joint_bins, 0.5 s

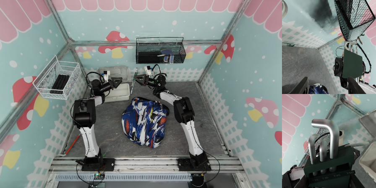R joints 23 142 112 53 -56 79, 517 75 277, 14 97 21, 52 11 -84, 50. L joints 4 121 75 56 62 -70, 531 195 239, 54 -84 7, -45 -22 86, 59. Camera -111 43 881, 62 -1 -78, 0 -100 1

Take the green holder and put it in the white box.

128 128 128 128 128 128 24 127 112 101 149 148 118 161
